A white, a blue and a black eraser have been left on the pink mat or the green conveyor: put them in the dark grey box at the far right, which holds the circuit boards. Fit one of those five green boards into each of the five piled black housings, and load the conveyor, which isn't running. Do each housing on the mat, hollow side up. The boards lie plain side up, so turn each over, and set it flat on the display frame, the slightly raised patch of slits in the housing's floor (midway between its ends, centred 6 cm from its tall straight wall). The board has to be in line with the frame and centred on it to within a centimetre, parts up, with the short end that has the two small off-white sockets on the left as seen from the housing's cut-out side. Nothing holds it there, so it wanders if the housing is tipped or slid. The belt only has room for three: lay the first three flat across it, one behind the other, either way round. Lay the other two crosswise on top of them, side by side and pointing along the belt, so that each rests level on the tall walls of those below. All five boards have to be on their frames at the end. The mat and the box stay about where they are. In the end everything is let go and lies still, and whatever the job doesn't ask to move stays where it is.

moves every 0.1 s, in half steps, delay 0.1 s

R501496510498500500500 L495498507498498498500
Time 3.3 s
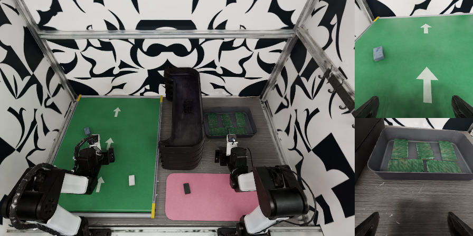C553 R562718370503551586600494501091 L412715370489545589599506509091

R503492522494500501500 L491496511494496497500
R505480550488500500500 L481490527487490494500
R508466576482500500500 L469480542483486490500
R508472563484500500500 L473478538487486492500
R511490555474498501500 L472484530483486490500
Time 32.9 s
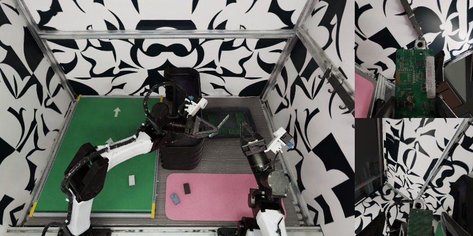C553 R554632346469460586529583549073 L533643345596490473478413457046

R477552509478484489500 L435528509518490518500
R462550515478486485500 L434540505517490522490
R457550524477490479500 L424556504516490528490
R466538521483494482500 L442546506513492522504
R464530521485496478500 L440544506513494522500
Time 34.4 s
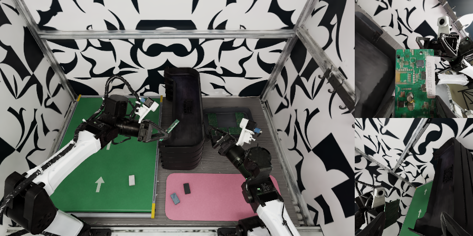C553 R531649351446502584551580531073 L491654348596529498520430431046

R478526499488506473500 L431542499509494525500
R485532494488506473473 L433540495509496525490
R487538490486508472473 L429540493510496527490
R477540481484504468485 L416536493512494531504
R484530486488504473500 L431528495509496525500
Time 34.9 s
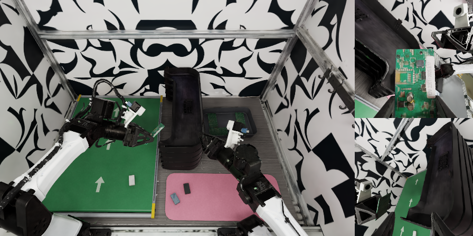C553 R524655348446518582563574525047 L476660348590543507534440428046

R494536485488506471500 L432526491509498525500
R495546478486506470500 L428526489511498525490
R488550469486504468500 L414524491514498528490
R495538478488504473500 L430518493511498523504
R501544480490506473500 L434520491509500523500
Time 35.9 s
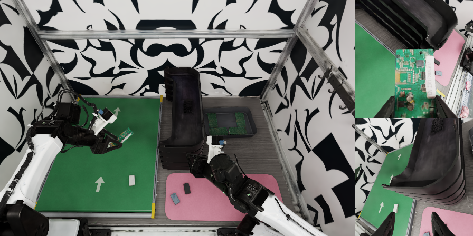C553 R516671336452548574582554519047 L446668348572565524556466424046

R503562473490502467500 L416514489510500527500
R505550479492504473500 L434510493507502521490
R510554485492506473500 L436508490507504523490
R510562485490506471500 L430508491507504523504
R506574481488504467500 L416510489510502527500
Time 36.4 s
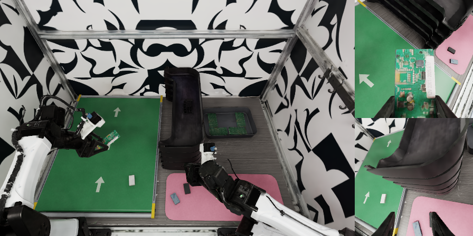C553 R514680331459559569590540519047 L432670347561573530561480424046

R510562485490506473500 L432506491507502521500
R510572485490506469500 L438506488505504522490
R510582485487506465500 L434506487505504524490
R510584485487506463500 L436506488505504520504
R514588486487506463500 L448504489502504516500
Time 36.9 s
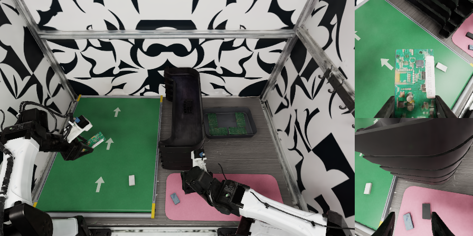C553 R512692327469571563595525518047 L416672346549579537565495424046

R517578488492508467500 L468500490502506512500
R517574490492508469500 L479500493499504508490
R519558491495506474500 L485500494497504504504
R522548495497506480500 L493498495
R522542497500506484500 L497498494
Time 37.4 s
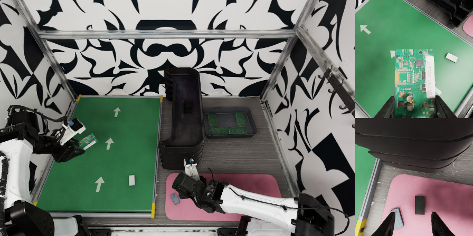C553 R511705325482580557598510517047 L410673345542582539564503424046

R520544495498506484500 L499498496496500499490
R516540496500506486500 L499498496496500497490
R514532498500506488500 L501498496496500497504
R514528500503504490500 L502498498496500497500
R516528500503506490500 L502500500496500497490
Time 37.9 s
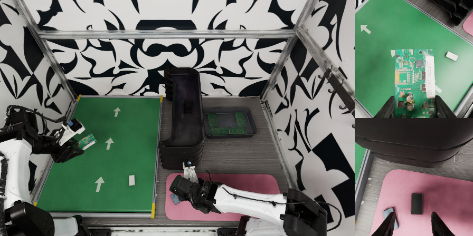C553 R511711324487582555598505517047 L409672345542582539564504423046

R516528500503504492500 L502504500
R516528500503504492500 L502506502
R516522500503504494500 L502504502498500498504
R514516502503504494500
R514512502503504494500 L502500500500500498490
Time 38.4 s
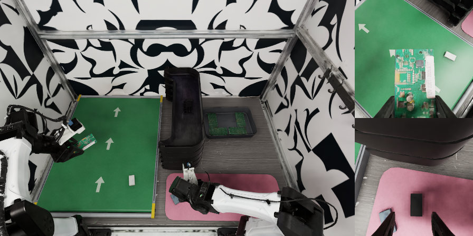C553 R511713324487583555599504516047 L409672345542582537564502423046

R516512500503504492500
R518512500503504492500
R518512500503504492500 L502500500500500500504
R516512500501504492500
R512508498501504494500 L500500502500500500490
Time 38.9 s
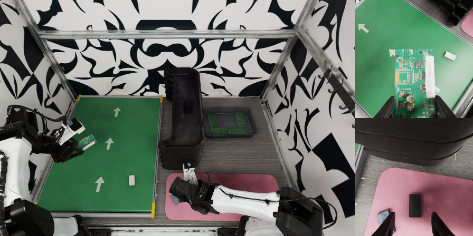C553 R512714324489582556599503516047 L409672345543583537564502423046

R508504499
R506500499
R506502499 L500500500500500500504
R504502499
L500500500500500500490
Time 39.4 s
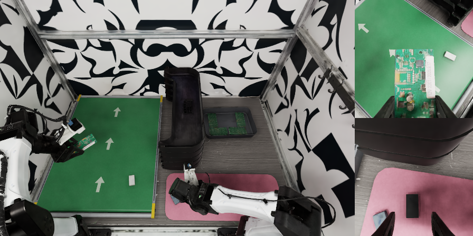C553 R513715324491582557599501514047 L409672345543583537564502423046

hold
R500506498
R500510498 L500500500500500500504
R498522498
R492532497500498502500 L500500500500500500490
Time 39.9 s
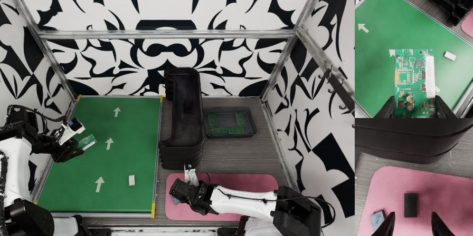C553 R514716324493583556599499514047 L409672345543583537564502423046

R486534500
R482530502503496508500
R478522505503498510500 L500500500500500500504
R478512505503498510500
R478508505503498508500 L500500500502500500490
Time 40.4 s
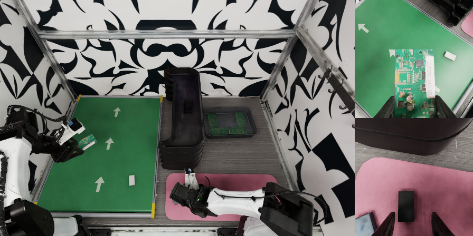C553 R515724323494583555599497515047 L409672345543583537564502423046

R480508505503498508500
R484512502503498508500
R488512502503498506500 L502500500500500498504
R486510502503498506500
R484506504503498506500 L502500500500500498490
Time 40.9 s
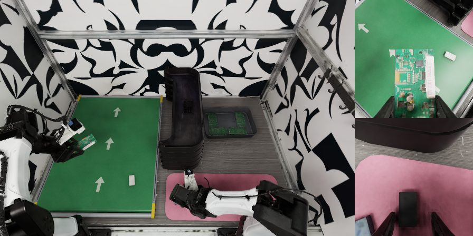C553 R514727323493583555599498515047 L409672345543583537564502423046

R486502504503500506500
R488500504
R488498504 L500500500500500500504
R490498503
R490498503 L500502500500500500490
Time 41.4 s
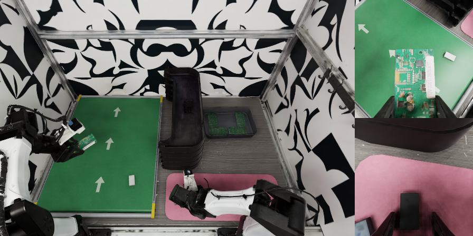C553 R514727323493583556599499515047 L409672345543582537564501423046

R490498503
R492498501
R494498501 L500502498500500500504
R496498501
L500502498498500500490
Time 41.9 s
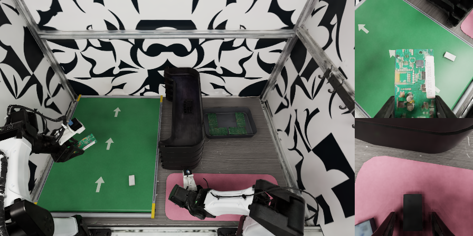C553 R513727323491582556599500515047 L409672345543582537564501423046

hold
hold
R500500500500500500468 L500500500500500500504
R500500500500500500468
R500500500500500500483 L500500500500500500490
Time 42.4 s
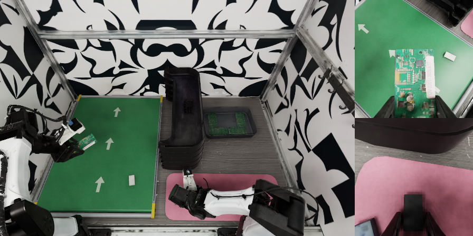C553 R513727323491582556599500515027 L409672345543582537564501423046

R500500500500498500494
R500500500500498500494
R500500500500500500494 L500500500500500500504
R502494500498500500504
R502486500 L500500500500500500490
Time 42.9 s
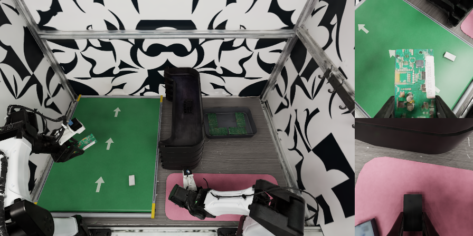C553 R512727323491582557599501515021 L409672345543582537564501423046

R504470499
R504450501
R523436505503504506500 L500500500500500500504
R539432507507506507500
R568450511506510503500 L500500500500500500490
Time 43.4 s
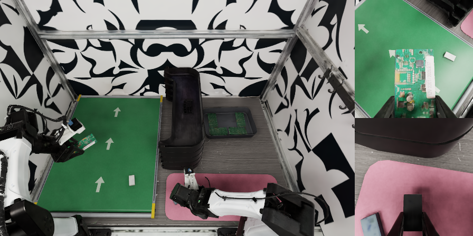C553 R514721323489581558599503514021 L409672345543582537564501423046

R593472516506514499500
R601492517505516493500
R594496524503514492500 L500500500500500500504
R583494535503512492500
R580494542501512494500 L500500500500500500490
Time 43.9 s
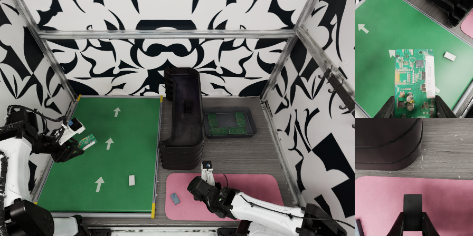C553 R530715328495577563600506502021 L409672345543582537564501423046

R550498526
R533494534498498498500
R528488547496498499500 L500500500500500500504
R537484566496502499500
R515478554 L500500500500500500490
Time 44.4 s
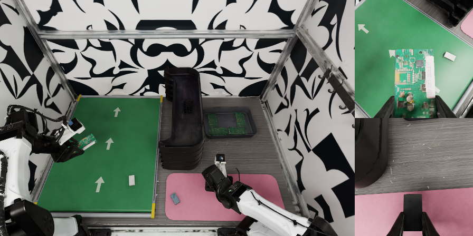C553 R545716335507579561599500490022 L409672345543582537564501423046

R503468566501492506500
R504466576501490506500
R514466593499494506500 L500500500500500500504
R504470574501492506500
R498470575501488506500 L500500500500500500490
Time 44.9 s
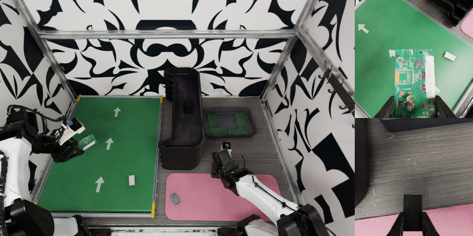C553 R552714347511582556599497485022 L409672345543582537564501423046

R501472581501486506500
R511472595499488506500
R504474578503488508500 L500500500500500500504
R500474579503486508500
R499478581503486508500 L500500500500500500490
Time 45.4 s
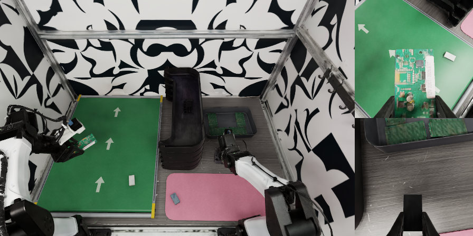C553 R556713360510584553599496487022 L409672345543582537564501423046

R505478598501488508500
R502480576501488508500
R500480577503486508500 L500500500500500500504
R498482579501486508500
R502484593501486506500 L500500500500500500490
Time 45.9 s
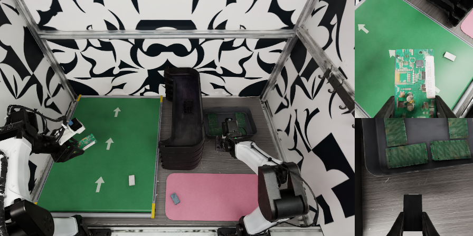C553 R558712375507585553599498490022 L409672345543582537564501423046

R502486572501488506500
R501486568501488506500
R500488573501486506500 L500500500500500500504
R502488591501486506500
R499490569501488506500 L500500500500500500490
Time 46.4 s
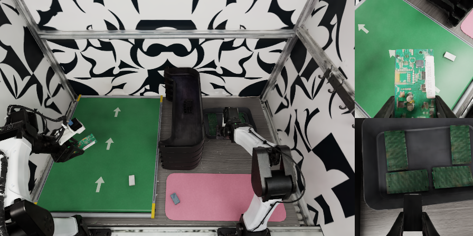C553 R559712390505585553600498493022 L409672345543582537564501423046

R501490566501488506500
R501490570501488506500
R506490590503488506500 L500500500500500500504
R505492568503490506500
R506496564503490506500 L500500500500500500490
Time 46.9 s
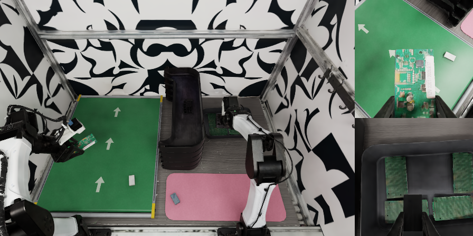C553 R561711406503584554600498497022 L409672345543582537564501423046

R507500568503490506500
R509498582505490505500
R512518575505490505500 L500500500500500500504
R510530559503490504500
R505528540503490504500 L500500500500500500490
